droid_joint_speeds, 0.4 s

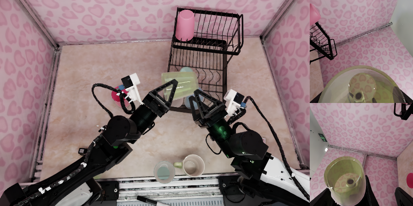R joints 51 52 28 36 18 79, 254 -75 338, 83 53 18, 22 -2 -97, 89. L joints -49 70 42 43 -4 -71, 277 -1 374, 69 -69 24, -38 -5 92, 81. Camera 27 52 860, 38 -1 -93, -4 -100 -1

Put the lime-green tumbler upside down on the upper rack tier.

[-0.04, 0.15, 0.09, 0.06, -0.03, 0.01, 0.00, 0.01, 0.01, -0.01, 0.02, 0.01, -0.01, 0.55]
